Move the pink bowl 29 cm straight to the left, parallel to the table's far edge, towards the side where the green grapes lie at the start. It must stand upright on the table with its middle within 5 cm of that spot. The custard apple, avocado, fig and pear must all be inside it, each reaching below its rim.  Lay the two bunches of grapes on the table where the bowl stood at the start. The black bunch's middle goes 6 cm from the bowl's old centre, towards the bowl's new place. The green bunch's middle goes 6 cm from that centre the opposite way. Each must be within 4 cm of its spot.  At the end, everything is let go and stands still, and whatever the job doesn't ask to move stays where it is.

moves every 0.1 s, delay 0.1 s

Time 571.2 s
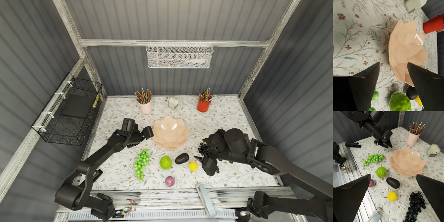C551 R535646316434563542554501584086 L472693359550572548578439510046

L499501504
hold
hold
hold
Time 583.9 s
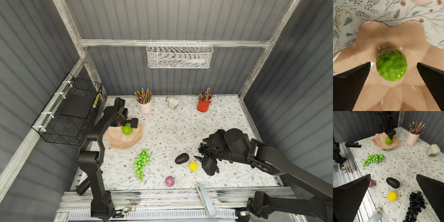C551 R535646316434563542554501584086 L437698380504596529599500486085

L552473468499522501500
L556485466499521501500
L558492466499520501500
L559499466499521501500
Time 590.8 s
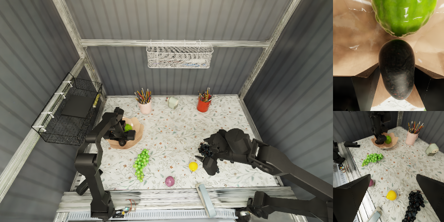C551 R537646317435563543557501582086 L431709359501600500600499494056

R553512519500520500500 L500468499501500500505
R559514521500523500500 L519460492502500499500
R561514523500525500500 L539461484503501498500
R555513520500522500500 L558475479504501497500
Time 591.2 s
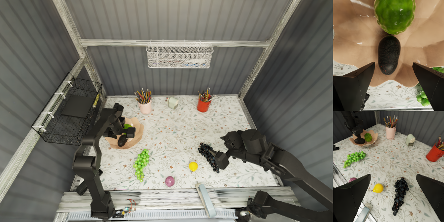C551 R558651325449562559576501564086 L435698357501600502600499493069

R549512517500518500500 L565488476503500497500
R536508513500511500500 L569498474503500497505
R526506509500507500500 L569500473503500496505
R513503504500503500500 L568500473503500496500
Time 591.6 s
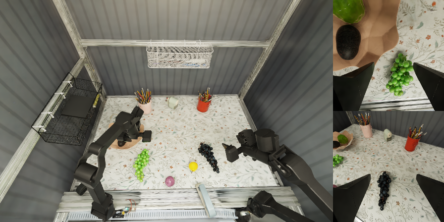C551 R576655331464563569589501545086 L462693348505600507600496492072

R504501501 L568499474504500496500
L568499474504500497500
L569499474504500497500
L569499474503500497500
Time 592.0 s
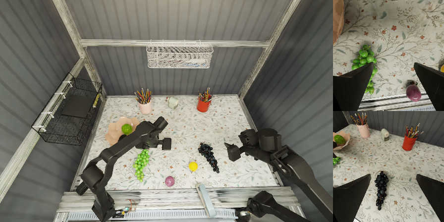C551 R578656332465563570590501544086 L489692337509599512599492491074

L568498475503500497500
L568499475503500497505
L568502474503500497505
L562506476503500498505
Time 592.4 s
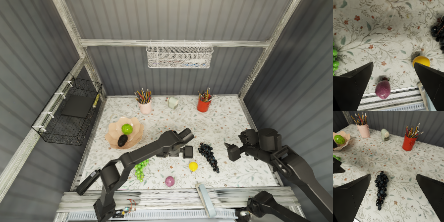C551 R578656332465562570590501544086 L517693327512598517599489490077

L556510478502500498500
L541512485
L528513490501500499500
L513507496
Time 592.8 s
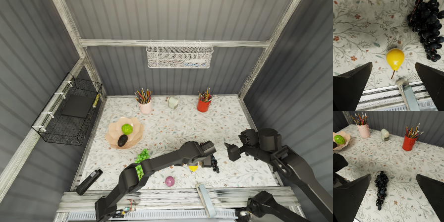C551 R578656332465562570590501544086 L537697319514597519599488490079

L504503499
hold
hold
hold
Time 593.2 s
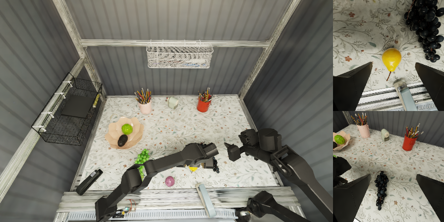C551 R578655332465562570590501544086 L539699318514597520599487490079

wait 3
L500509500501502500500
L501517502501504500500
L502522503501504501500
L504522502500503500500
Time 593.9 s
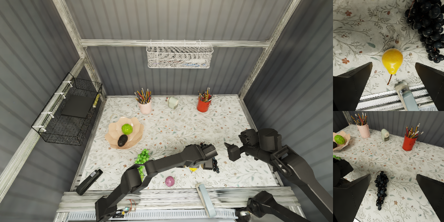C551 R578655332465562570590501544086 L539703319515597521598487487079

L504523503
L504523502
L503519502
L503515502
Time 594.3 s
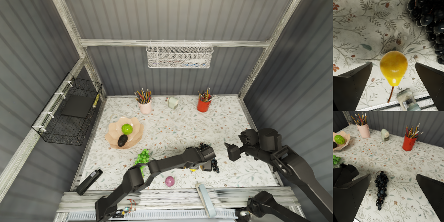C551 R578655332465562570590501544086 L540712320516597520598487486079

L501509501500500500460
L500504500500500500460
L500500500500501500460
L500500500500500500460
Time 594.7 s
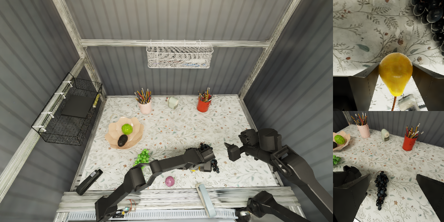C551 R578655332465562570590501544086 L540715320515597520598487486049

L501500500500500500460
L501500499500500500460
L500499500501501500460
hold
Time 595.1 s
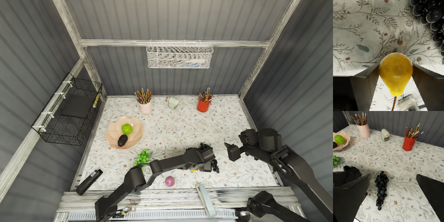C551 R578655332465562570590501544086 L540715320516597520598487485048

hold
hold
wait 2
L499486500500498500490
L496473501499496500490
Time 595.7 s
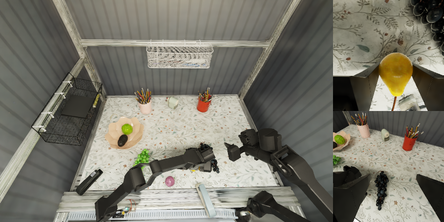C551 R578655332465562570590501544086 L540715320515597521598488485048

L477464510499491500490
L459462518498486501490
L448463525498482501490
L446465525497480501490
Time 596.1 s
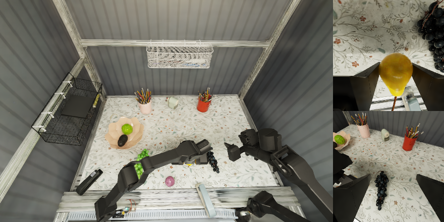C551 R578655332465562570590501544086 L530700325512597521599488499048

L444470526497477501490
L442474526497475501490
L440481527497474501490
L438487528497474501490
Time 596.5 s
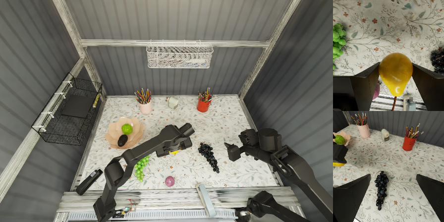C551 R578655332465562570590501544086 L508688336504598520594490532048

L438494528497475501490
L438498529497475501490
L439505529497475501490
L439510529497474501490
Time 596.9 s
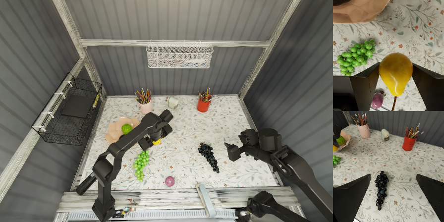C551 R578655332465562570590501544086 L483685349495599516577493563048

L441518528497476501490
L442524528497477501490
L446530526498480501490
L450533524498482501490
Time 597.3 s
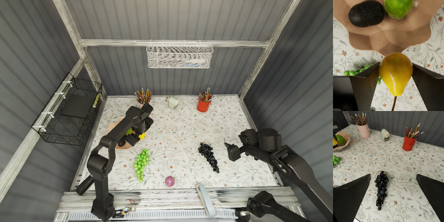C551 R578655332465562570590501544086 L459693360489599510552497585048

L464533517498488500490
L476533512499493500490
L489527506
L496522503
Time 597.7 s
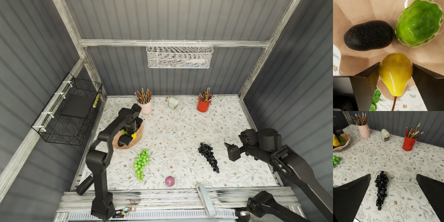C551 R578655332465562570590501544086 L445706367487599507538499592048

L499512501
L500504500
hold
hold
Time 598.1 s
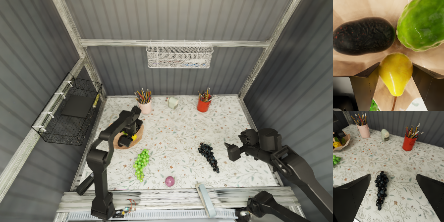C551 R578655332465562570590501544086 L444710367487599507538499592048

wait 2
R495516500496501498500 L500500499500500500522
R490530501492502497500 L500499500500500500522
R482552502485504493500 L501485498500501500521
R478564502479505491500 L503469497500502500500
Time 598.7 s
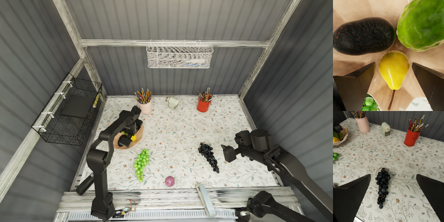C551 R574664332468569565590502543086 L445709367487599507538498592069

R477566501478505490500 L520467479500513500500
R479561501480505491500 L535473461500524501505
R483546501486503494500 L547486449500527500505
R488533501492502496500 L548494446500523500500
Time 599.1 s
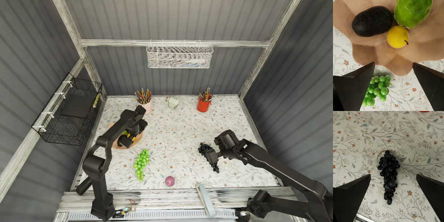C551 R565688333481587545593501536086 L454698357489599509558499582070

R494516500497501498500 L549500445500524500500
R498506500 L550501445500527500500
L549501444500529500505
L549500444500530500505
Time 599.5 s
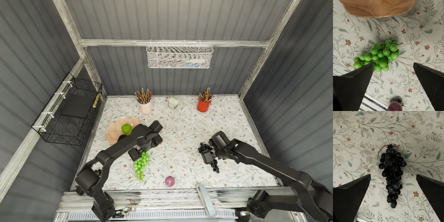C551 R563694334484590541594501535086 L474697334493599513582499557072

L550501444500527500505
L549501444499523500500
L545503449499520500500
L542505453500519500500
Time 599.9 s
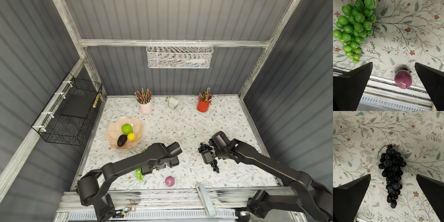C551 R563694334484590541594501535086 L494697312498599514597499523077

L531507465500516500500
L522507475500512500500
L510505489500506500500
L504501496
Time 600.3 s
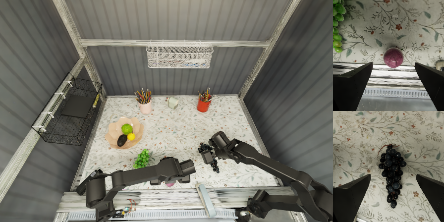C551 R563694334484590541594501535086 L505699299501599514600499504077

hold
hold
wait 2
R500511502499498500500 L500509501
R500521504499496500500 L499517501500501501500
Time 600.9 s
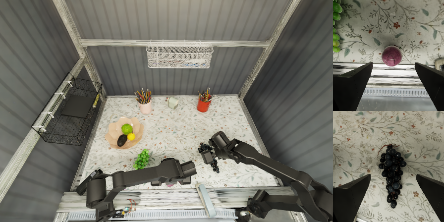C551 R563695334484590541594501535086 L506700298501599514600498503077

R500529506499496499500 L500522502
R498531507500496499500 L500522502
R497531508 L500523502
R497531508 L500523502
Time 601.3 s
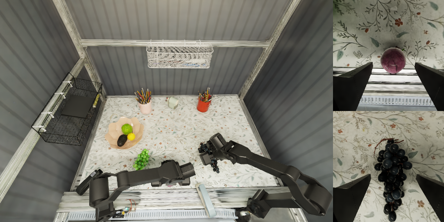C551 R563706336483590539592500540086 L506708299501599514600499502077

R497524507 L501520502
R497519504 L500516501
R498510502500500501495 L500508501501500500495
R499504501500500501495 L500504500500500501495
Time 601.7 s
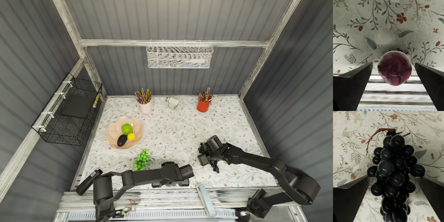C551 R562715339483590539592500540085 L506715300501599514600499502076

R499500500500500500492 L500501500500500501492
R500500500500500500492 L500500500500500500492
R500499501500500500495 L500500500500500500492
R500500500500500500492 L500500500500500500492
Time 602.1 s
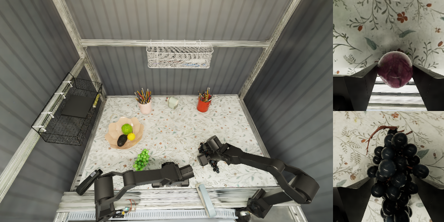C551 R562716339483590539592500540069 L506716300500599515600500502058

R499499500500500500492 L500499500500500500492
R500500500500500500492 L500500500500500500492
R500500500500500500492 L500500500500500500492
R500501499500500500495 L500499500500500500495
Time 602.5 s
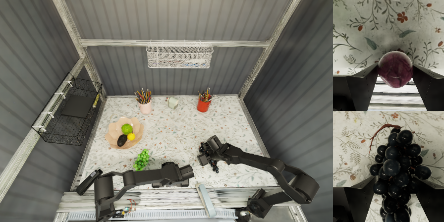C551 R562716339482590539592500540057 L506716300500599515600500502051

R500500500500500500492 L500500500500500500492
R500500500500500500495 L500500500500500500495
R500500500500500500495 L498487501500499500495
R500500500500500500492 L497473503501497500506
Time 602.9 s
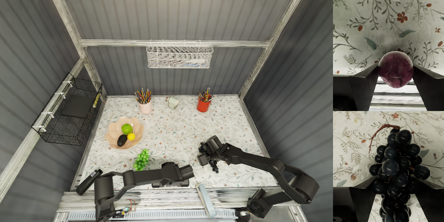C551 R561716339482590539591501540053 L506715300500599515600500502050

R500487500500500500495 L481463517502493500500
R501475500500500500495 L465463531502490501500
R487462508502499501495 L455467541503487501500
R474457513504499502506 L452472542503486501500
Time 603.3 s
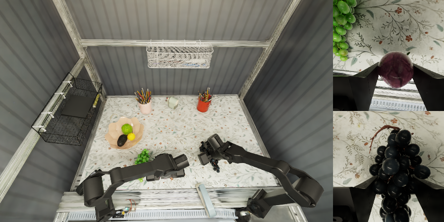C551 R561710339483591539591500541053 L497702308497599517599500513050

R457462519506499503500 L450479545504484501500
R447472521506498504500 L448484546504483501500
R441482522506498504500 L448490547504483502500
R439487522506498504500 L448495547504483502500
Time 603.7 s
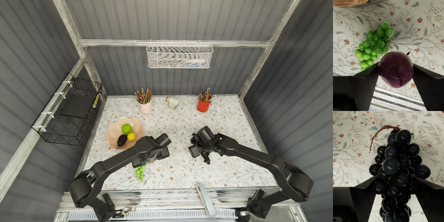C551 R544697346478587545590501543053 L477694327492597521594500534050

R439493522505499503500 L448499547504485501500
R438495522505499503500 L448501547503487501500
R438499522505499503500 L451506545503488501500
R438501521505499503500 L454510543503487501500
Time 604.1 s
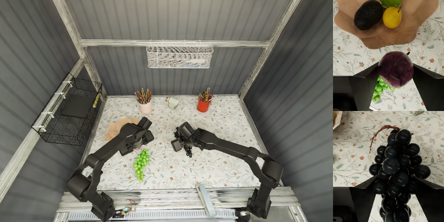C551 R519695355474582550589501545053 L456693345486596523585500553050

R443506521505498503500 L468519531502490501500
R446510520505498503500 L479525521501493501500
R459518519504499502500 L491525509
R469523520 L496523503
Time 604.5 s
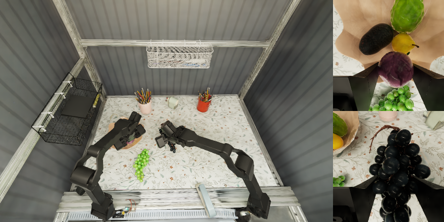C551 R497699363470578555588502547053 L444701357482596523578499563050

R480527521 L500513501
R485527522 L500504500
R490521517
R492515512
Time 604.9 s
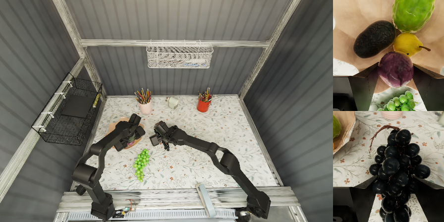C551 R490710371470577556589501546053 L444706357482596523578499563050

R495506505
R499501502
hold
hold
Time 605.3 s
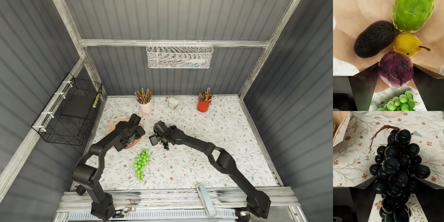C551 R488713373470577556588501547053 L444706357482596523578500563050

R500499500500500500534 L500500500500500500520
R500500499500500500534 L500499500500500500520
R500498500501500501522 L501487497500503500512
L503473495501505500500
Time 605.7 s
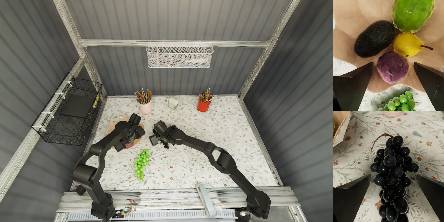C551 R488713373470577556588501547086 L444705357482596523578500563070

R503487495 L514475476504519501507
R506475489 L524485456506532502507
R520462482499499499500 L528496446506541503509
R533456478 L527499447507542503505
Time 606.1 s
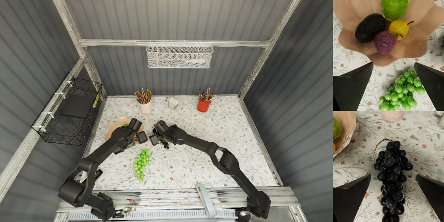C551 R490706370469577556588501547086 L450697345489594533594498535075

R546458477498499499500 L525502449506537502508
R550461476497499499500 L524501452505533502500
R555467476497499498500 L518501463504522501506
R557471475497499498500 L514501473503514500500
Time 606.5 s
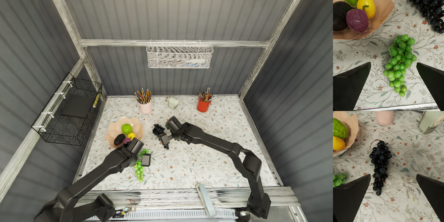C551 R508689361470579553588502548086 L460697324506591541599499486084

R560478475497499498500 L506500487501506500500
R562483475497499498500 L502500496
R564492475497499498500
R563496474497499498500
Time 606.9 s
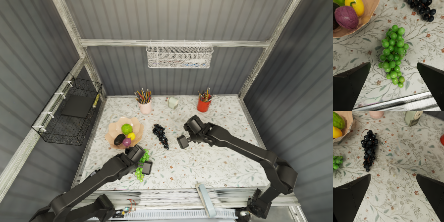C551 R532679351471582549587501549086 L462697319510590542598500478085

R564501474498499498500
R564502474498499498500
R558502477498499499500
R553501479498499499500
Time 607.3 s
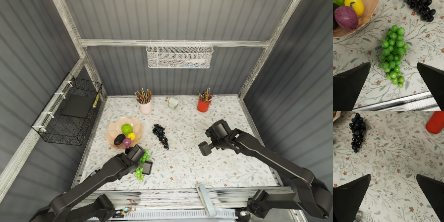C551 R557678341473585546587501550086 L462697319510590542597500478085

R539501484
R528501488
R513501494
R504501498
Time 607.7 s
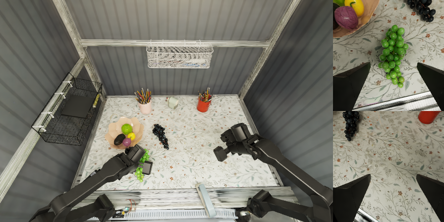C551 R572678335473585544586501551086 L462697319510590542598500478085

hold
hold
R501502500
hold
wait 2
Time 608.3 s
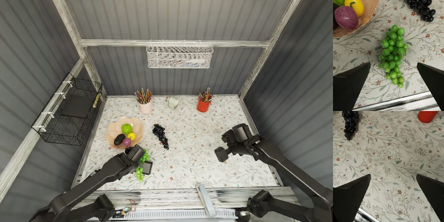C551 R572678334473585544586501551086 L462697319510590542598500478085

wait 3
L502503506500506500500
L504507512500511501500
L504516513500509501500
L504523511500503500500
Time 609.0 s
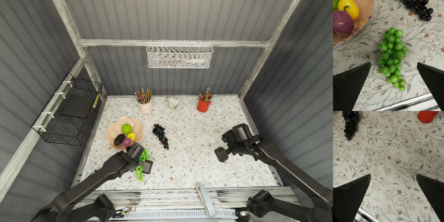C551 R572678334473585545586501551086 L463699322513590541595500470085

L503527510
L503527509
L503527508
L503526508
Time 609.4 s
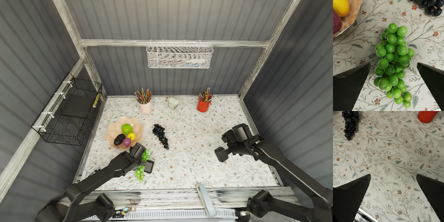C551 R572678334473585545586501551086 L464709326514590541595499469085

L502521506
L502517504
L501509503501501500495
L500503501500501500495
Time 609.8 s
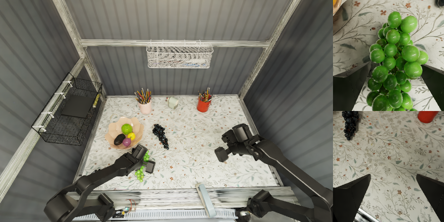C551 R572678334473585545586501551086 L465717328514590541595499469084

L500500500500500500492
L500499500500500500492
L500500500500500500492
L500500500500500500492
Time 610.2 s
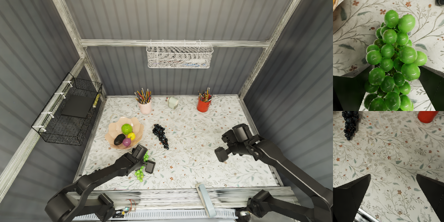C551 R572678334473585545586501551086 L465718328514590541595499468071

L500500500500500500495
L500487500500500500495
L499475499500500500492
L511462508500499500495
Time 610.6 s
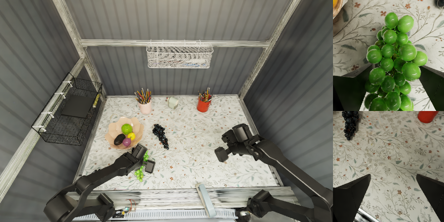C551 R572678334473585545586501551086 L465715328514590541595500469070

L523457517500499500495
L538462527501499499506
L546472533
L552481536500498500500
